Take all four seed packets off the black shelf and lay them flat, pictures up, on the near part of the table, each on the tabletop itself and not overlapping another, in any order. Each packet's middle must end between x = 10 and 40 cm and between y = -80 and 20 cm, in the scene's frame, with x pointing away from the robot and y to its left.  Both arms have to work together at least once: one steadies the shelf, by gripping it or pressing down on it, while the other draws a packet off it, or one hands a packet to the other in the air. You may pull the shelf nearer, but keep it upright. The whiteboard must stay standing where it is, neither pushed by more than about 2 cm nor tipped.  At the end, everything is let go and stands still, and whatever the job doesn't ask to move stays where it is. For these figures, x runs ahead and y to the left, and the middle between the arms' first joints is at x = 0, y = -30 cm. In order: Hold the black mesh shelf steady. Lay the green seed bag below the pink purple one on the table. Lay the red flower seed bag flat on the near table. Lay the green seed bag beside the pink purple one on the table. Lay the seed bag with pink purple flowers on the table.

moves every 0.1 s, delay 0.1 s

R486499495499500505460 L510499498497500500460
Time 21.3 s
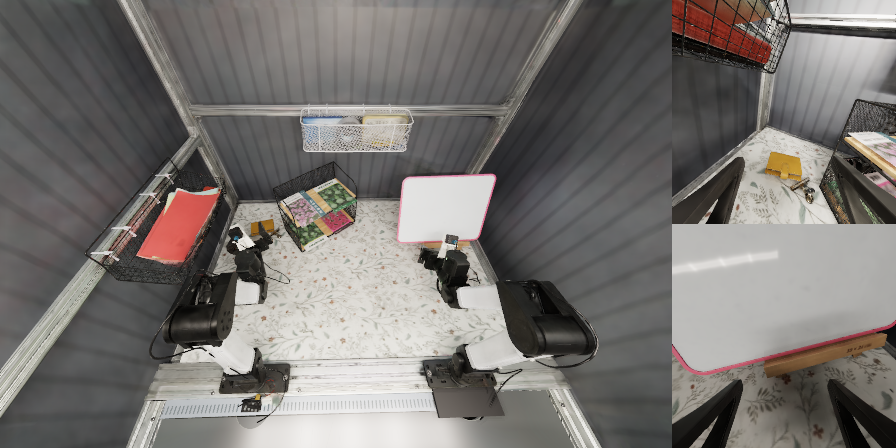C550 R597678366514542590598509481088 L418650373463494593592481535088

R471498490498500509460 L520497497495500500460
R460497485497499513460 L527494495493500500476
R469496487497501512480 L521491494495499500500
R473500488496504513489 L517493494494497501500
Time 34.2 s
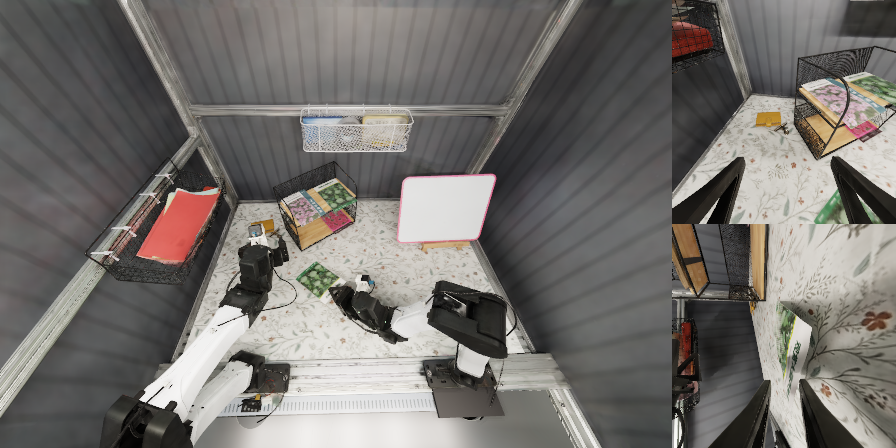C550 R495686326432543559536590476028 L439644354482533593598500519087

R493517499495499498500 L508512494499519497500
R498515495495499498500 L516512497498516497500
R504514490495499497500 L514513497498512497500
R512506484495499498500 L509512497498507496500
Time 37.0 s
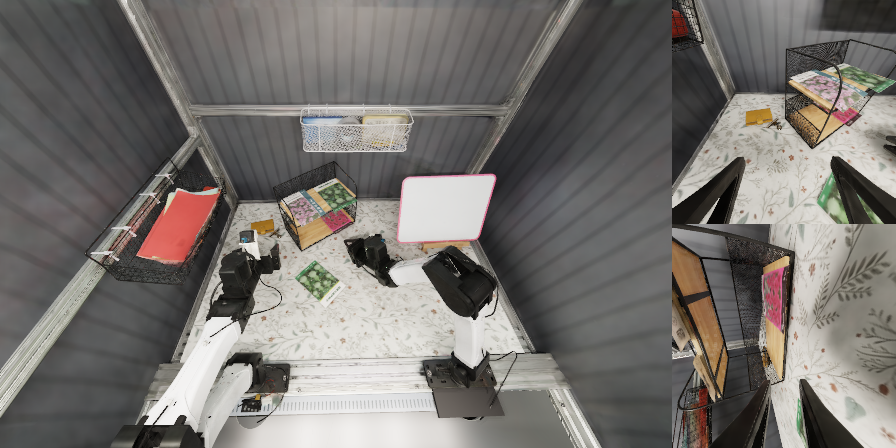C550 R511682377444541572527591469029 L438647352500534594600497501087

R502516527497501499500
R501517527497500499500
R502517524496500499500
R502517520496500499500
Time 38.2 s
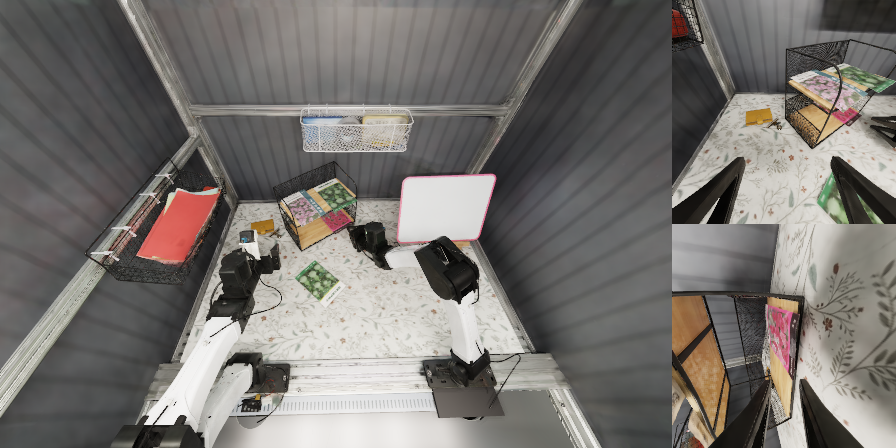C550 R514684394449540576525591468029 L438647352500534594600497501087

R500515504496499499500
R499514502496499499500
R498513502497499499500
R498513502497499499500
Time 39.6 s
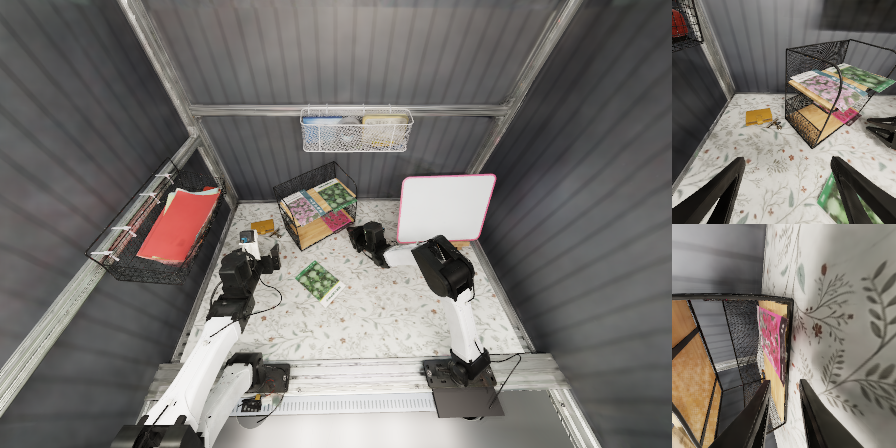C550 R514688396449544574526590465028 L438647352500534594600497501087

R488518521
R487513520
R487502518
R488501517
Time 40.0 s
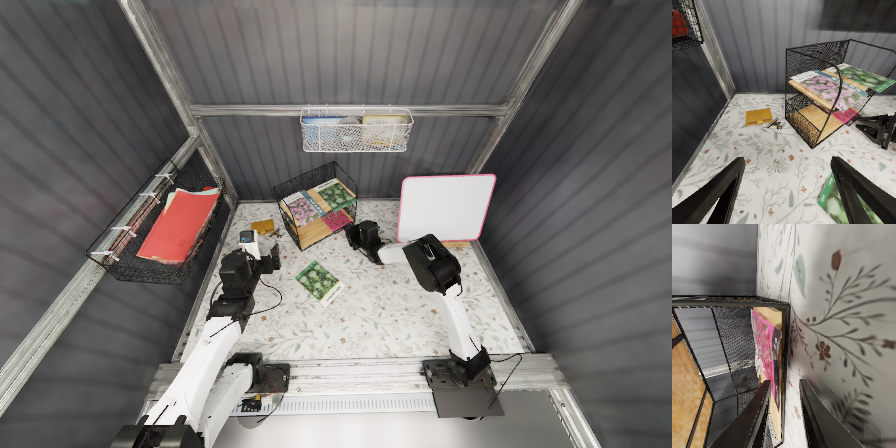C550 R509692403448542575526591466028 L438647352500534594600497501087

R492503512
R495504508499502500500
R498497502502502502472
R499489500505502504472
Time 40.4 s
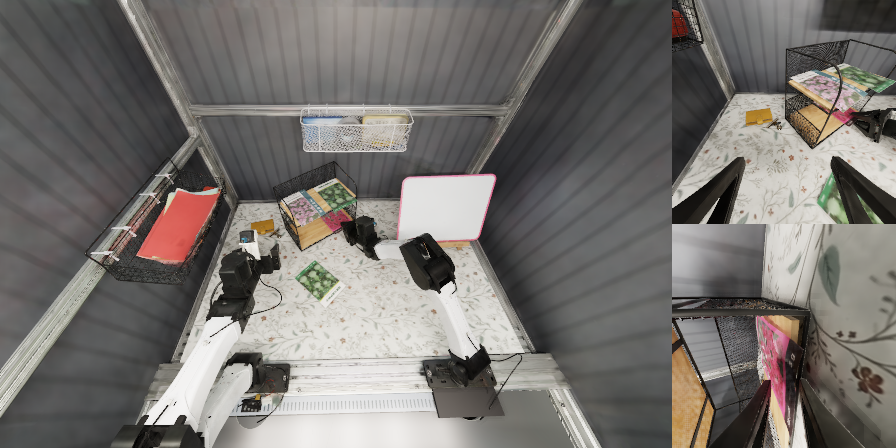C550 R507692407448542575526591467020 L438647352500534594600497501087

R500479500509502507490
R501479497510502507494
R504487491506501505500
R504483491506501505500
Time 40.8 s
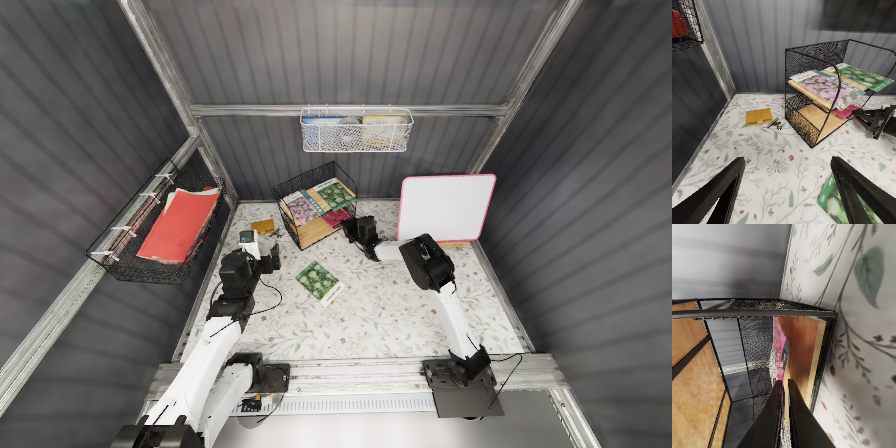C550 R507687408446530579519595477004 L438647352500534594600497501087

R507472482505501504500
R510462473505501504498
R513458463504501504498
R512458460505501504498
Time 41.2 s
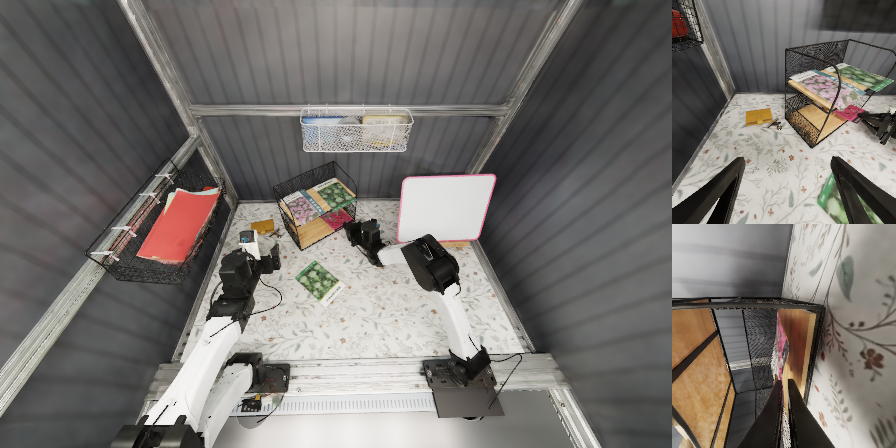C550 R511684401446528579518596478004 L438647352500534594600497501087

R509461462506501505498
R507464461506501505498
R508466459506502505498
R510468457506502505498
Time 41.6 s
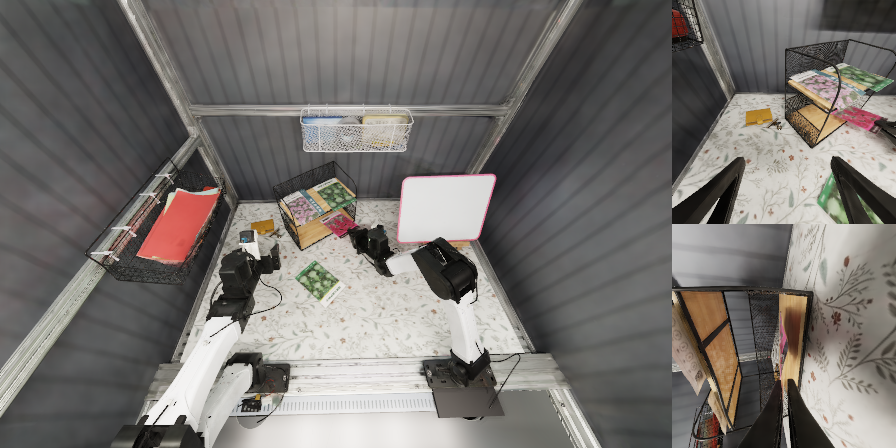C550 R514681390446529579518596477004 L438647352500534594600497501087

R507468467507502505498
R507469468507502505498
R509471466507503505498
R511473462506502505498
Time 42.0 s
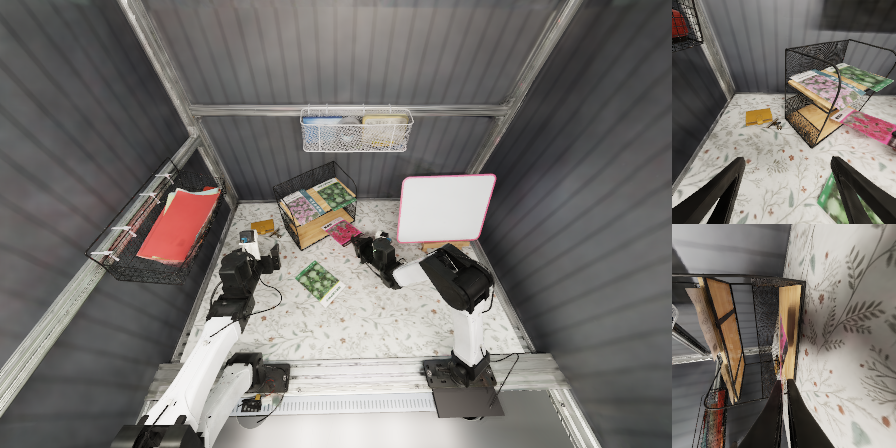C550 R517679378445528579518596478003 L438647352500534594600497501087

R509472467506502505498
R507472474506502506498
R507474478506503506498
R506478480505503505498
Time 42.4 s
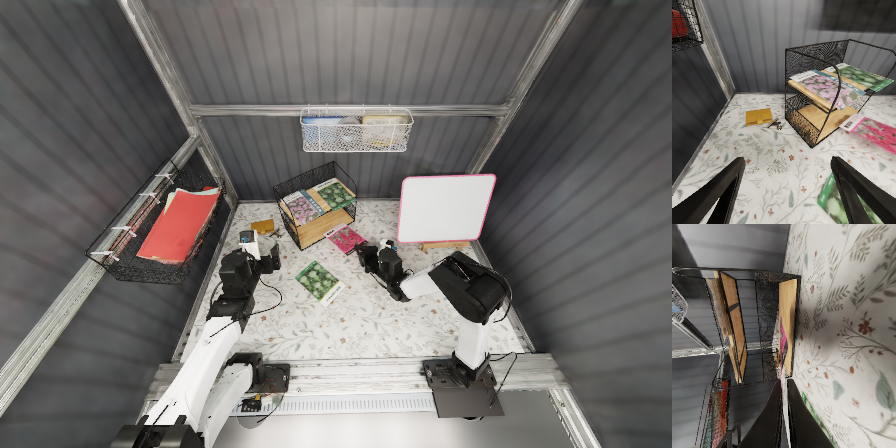C550 R520677367445527579518596480003 L438647352500534594600497501087

R505479483504502505498
R505479486504502504498
R504479487504502504498
R504481487504502504498
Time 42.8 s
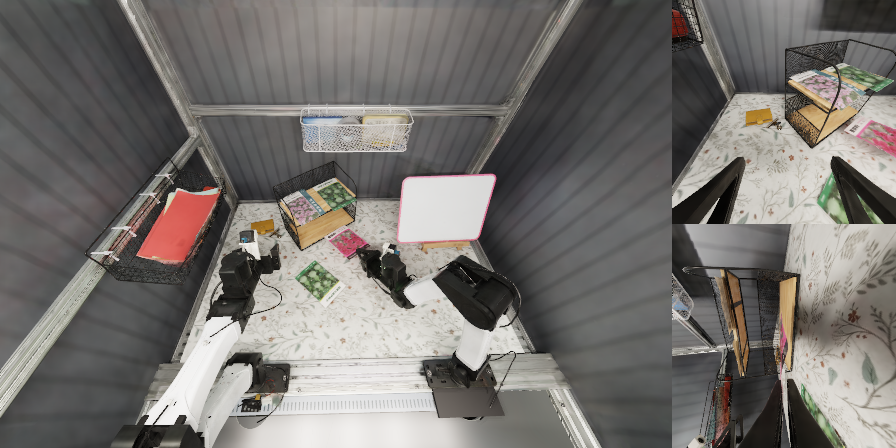C550 R521676363446526580518596480003 L438647352500534594600497501087

R503483487504502504498
R504484490504502504498
R503483491504502504498
R503482492504502505498
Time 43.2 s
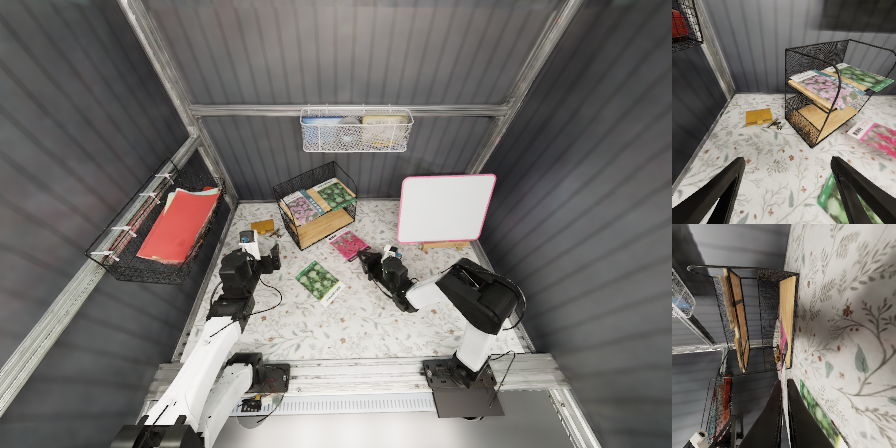C550 R522676361446527580518596480003 L438647352500534594600497501087

R502482493504502505498
R502482495503501504498
R501483496503501504498
R501484496503501504498
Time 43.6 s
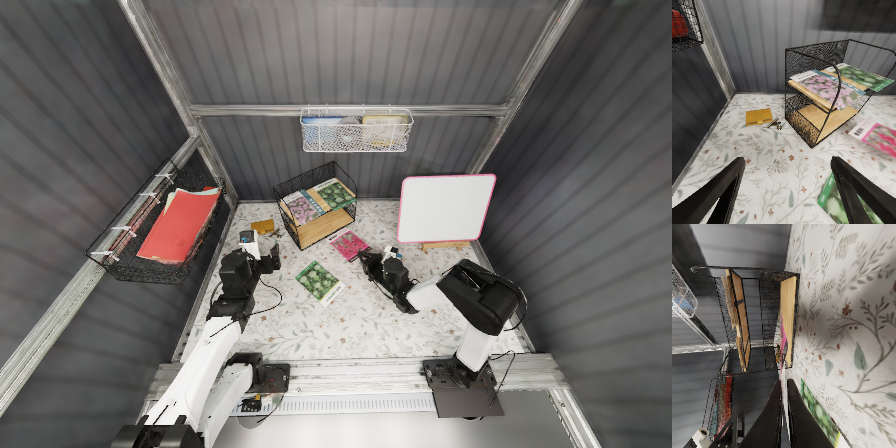C550 R522675360446525580517597481003 L438647352500534594600497501087

R502486496503501504498
R501488496502501503498
R500491498
R500494499
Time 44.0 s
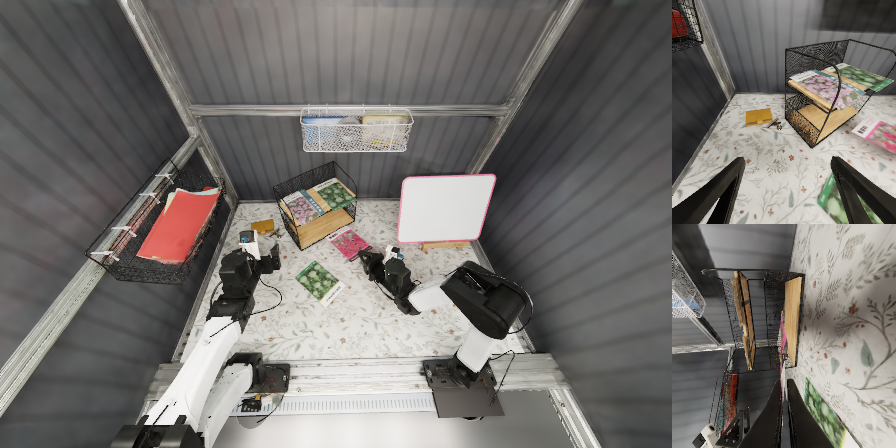C550 R522672359446523581514597482003 L438647352500534594600497501087

hold
hold
hold
hold
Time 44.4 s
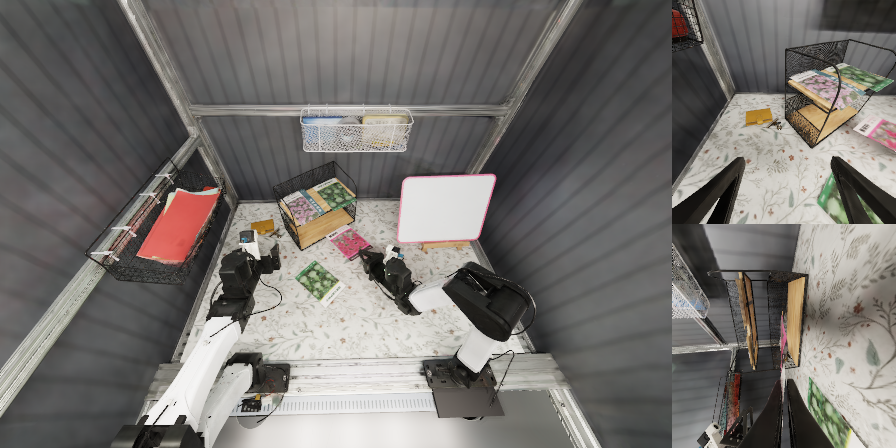C550 R522671359446522581514598483003 L438647352500534594600497501087

hold
R507508489499493499498
R515515478498487498498
R516516474498484497498
R515514474499481498498
R511512471500477498498
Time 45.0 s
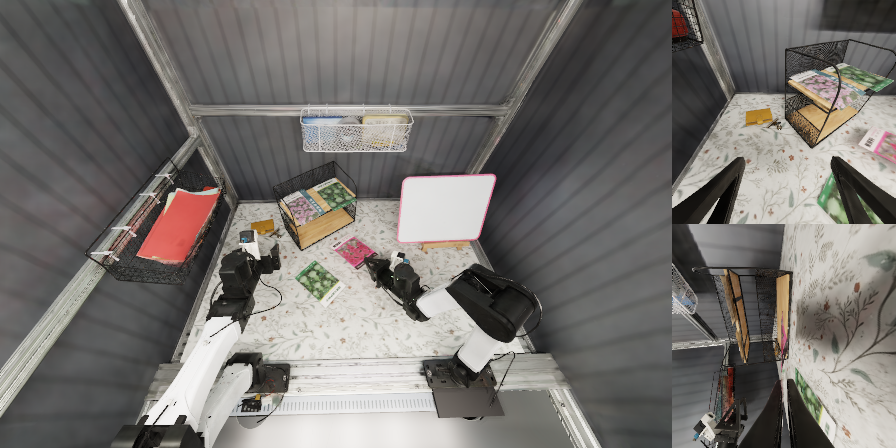C550 R529677352440528575518596479003 L438647352500534594600497501087

R507510474501479499498
R503515479501483499498
R497518485503486500498
R497521490502490500498
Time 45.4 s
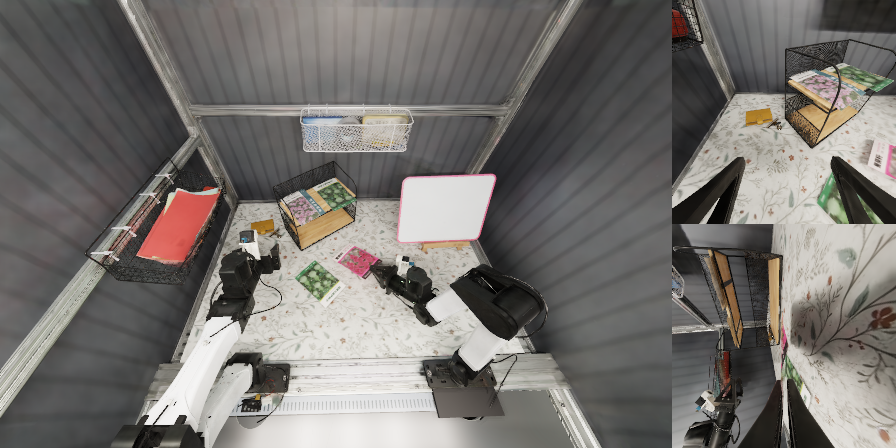C550 R532681346430529566521596480003 L438647352500534594600497501087

R499520494501493499498
R499510497501495499526
R499507499500496497526
R501514498495497492519
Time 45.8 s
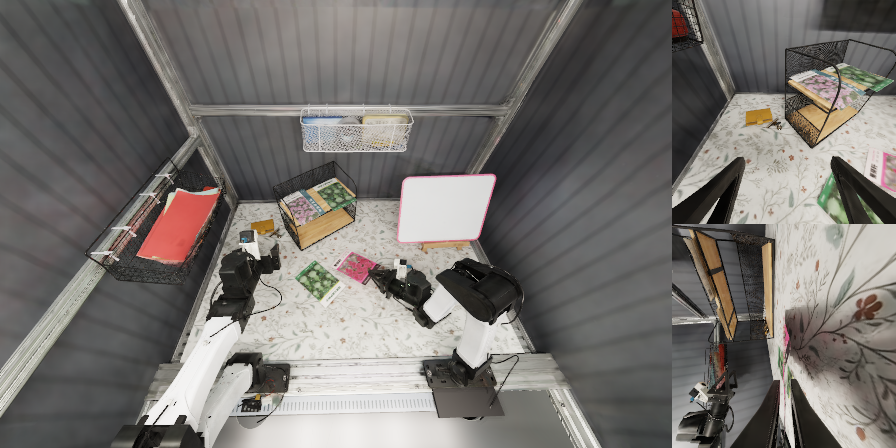C550 R532686344427529562522596481028 L438647352500534594600497501087

R502520498490498487500
R505517496491498488500
R508513495492498490500
R517512488493499492500
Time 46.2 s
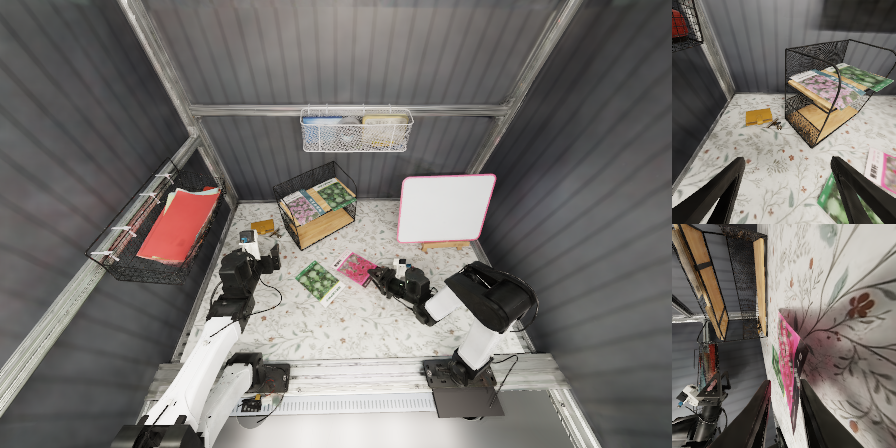C550 R532687343428537559530593477029 L438647352500534594600497501087

R523507482494499494500
R520488482496499495500
R512472486497498497500
R497459485500500500512
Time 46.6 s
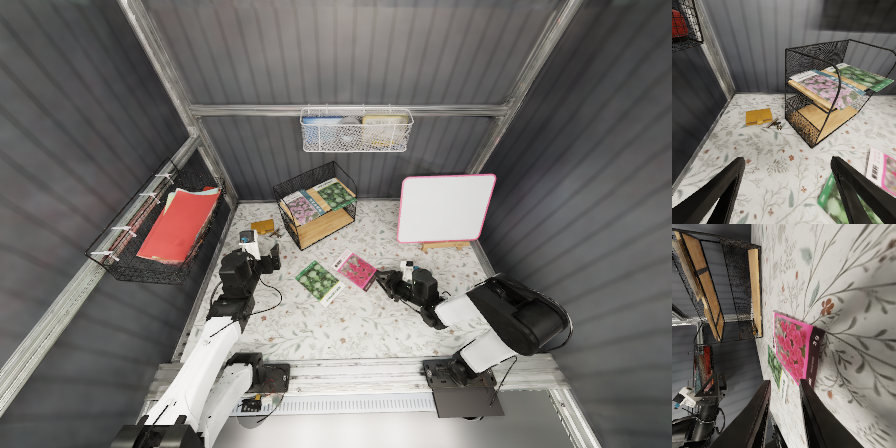C550 R538681340431539561531592477029 L438647352500534594600497501087

R488459482500503502512
R479466498500507504507
R475468519502512506500
R481478541503514506500
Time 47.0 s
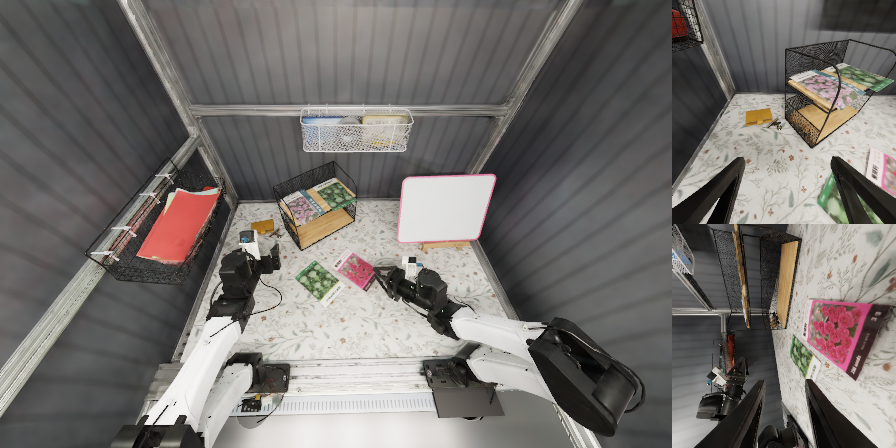C550 R532666336428531563526595483040 L438647352500534594600497501087

R485483548504514506500
R489484550505512507500
R491483539506508506500
R491482540507507506500
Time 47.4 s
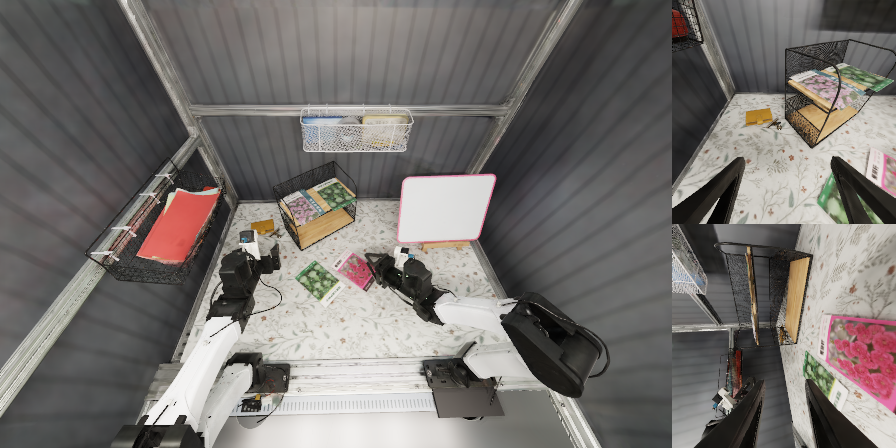C550 R526662348435526571520596483041 L438647352500534594600497501087

R491484542506506506500
R490487550506506506500
R493490541505505505500
R493491540505505504500
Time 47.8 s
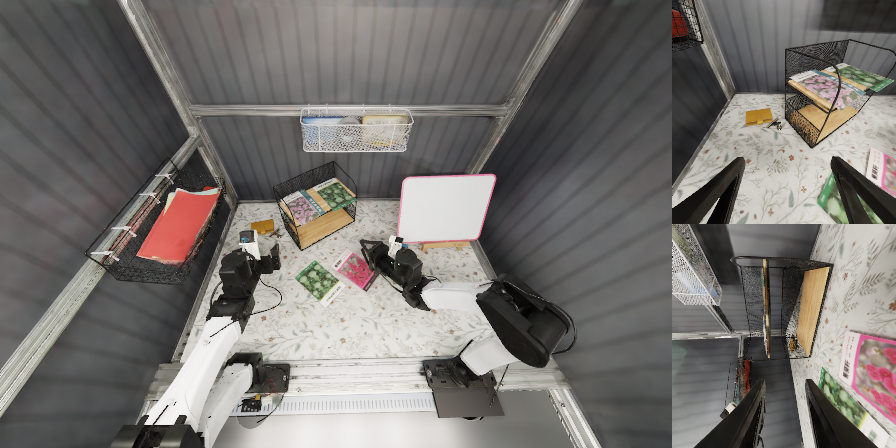C550 R522658360437519576514598488041 L438647352500534594600497501087

R492492542505505504500
R491493550505505504500
R495496541504505503500
R496498540503504503500
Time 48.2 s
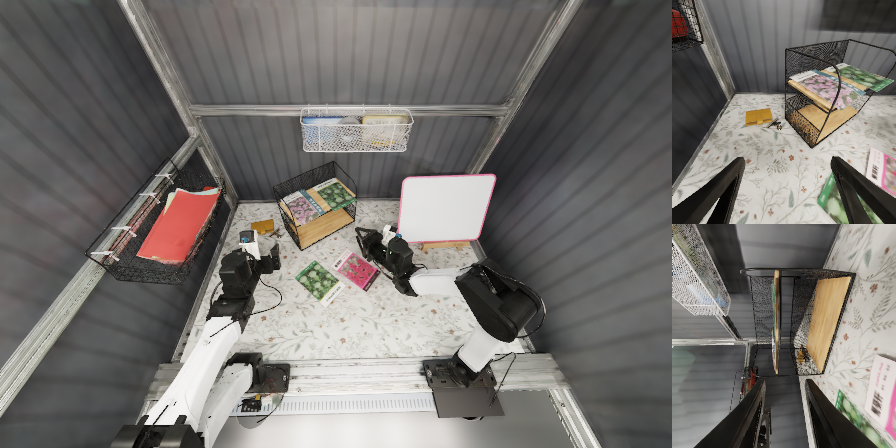C550 R519656372440512579510599492041 L438647352500534594600497501087

R495498539503504503500
R494499542503504503500
R496502538502504503500
R498504529501503502500
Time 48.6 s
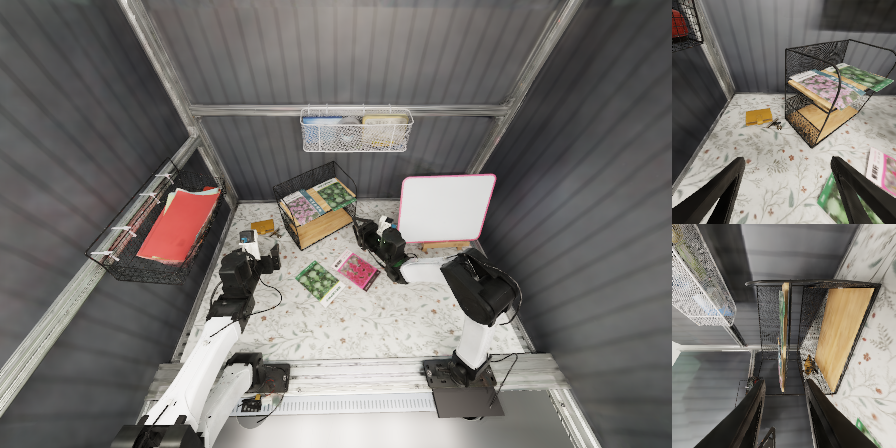C550 R516654382442507581506600496041 L438647352500534594600497501087

R499505525501503501500
R500505522
R500505521501502501500
R501506520
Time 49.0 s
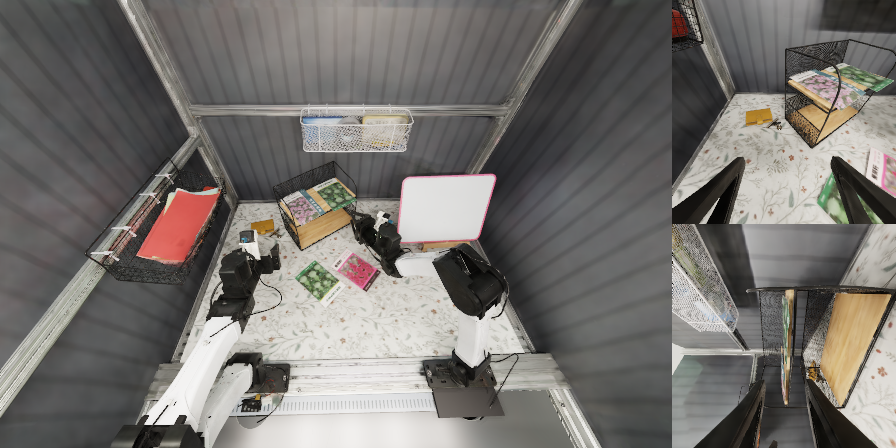C550 R515653389444504583504600498041 L438647352500534594600497501087

R501508518
R501508517500502500500
R500508517
R500509517
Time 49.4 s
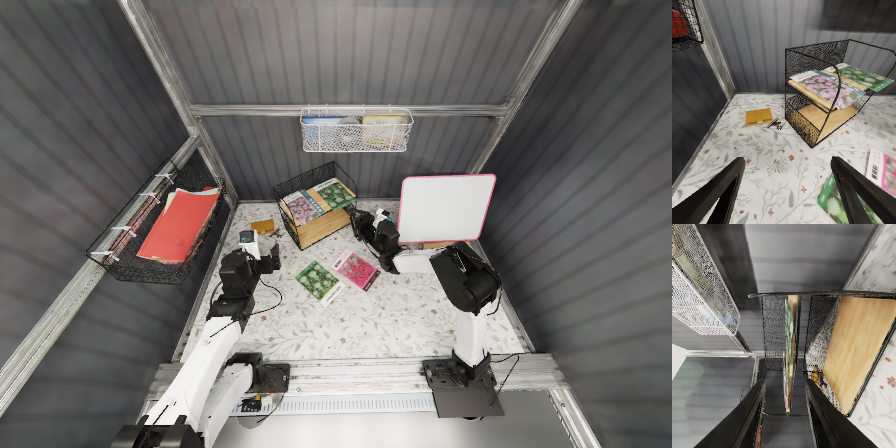C550 R514652392444502583503600499041 L438647352500534594600497501087

R501509515
R503510512
R503511510
R503512509
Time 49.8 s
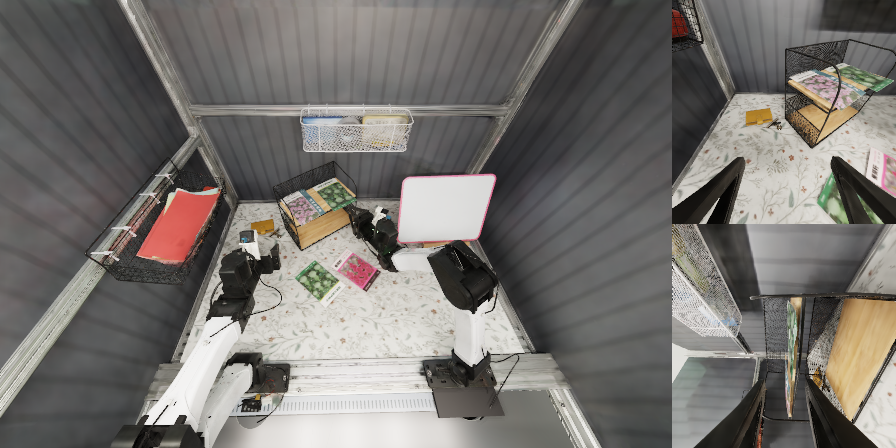C550 R514651393445501583502600500041 L438647352500534594600497501087

R503512509
R502512509
R502511507
R501508504
R500504501
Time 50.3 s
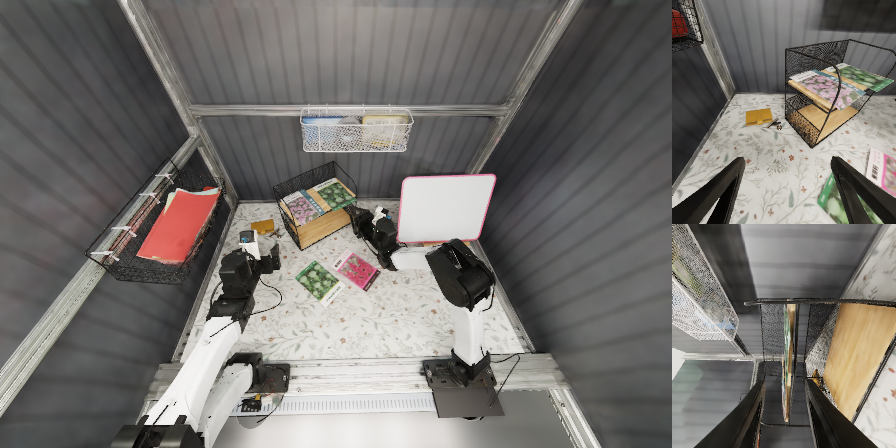C550 R515654395446503584503600499041 L438647352500534594600497501087

hold
hold
hold
R493502512
R486503524
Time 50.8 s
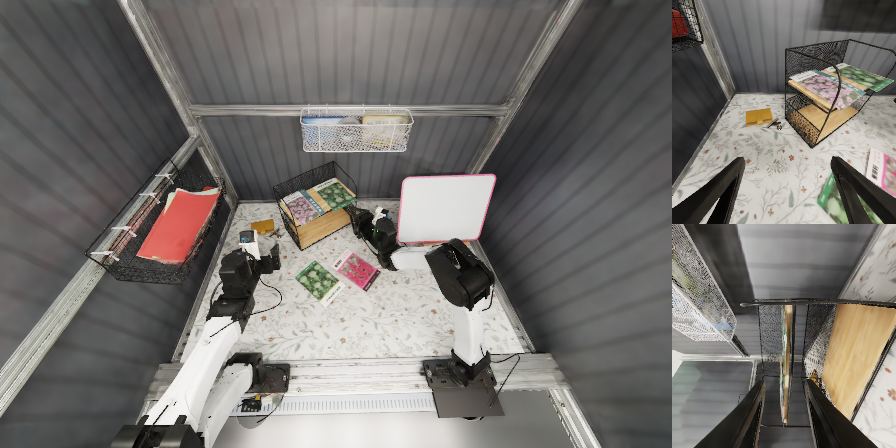C550 R514654396446503584503600499041 L438647352500534594600497501087

R483503530
R484506527
R489506517498500500460
R493505510498500500460
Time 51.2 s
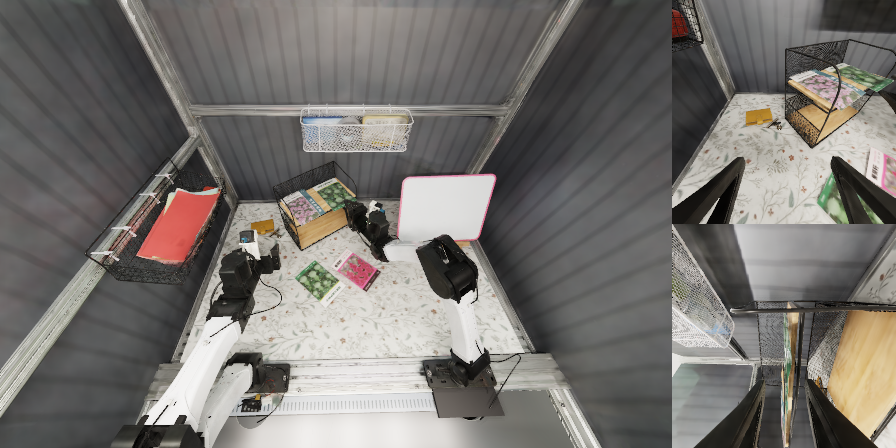C550 R509654405446501584503600500030 L438647352500534594600497501087

R497505503498500500482
R498504500
R498505499
R498505499
